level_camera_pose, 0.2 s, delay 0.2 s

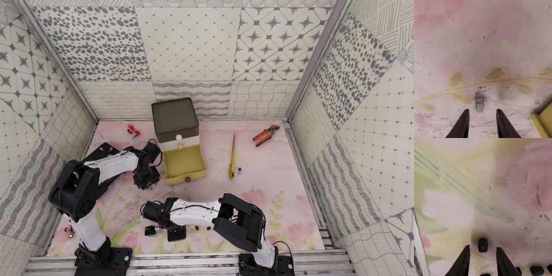R -106 883 197, 1 100 0, -16 0 99, 32. L -250 880 396, 0 100 0, 83 -1 56, 33. Camera 908, 1 79 61, 100 -1 0
R474721299501600500484500599032 L437720349500600500583499556033

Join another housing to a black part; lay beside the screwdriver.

R473723299500600500484500599032 L437723348500600500583500556034
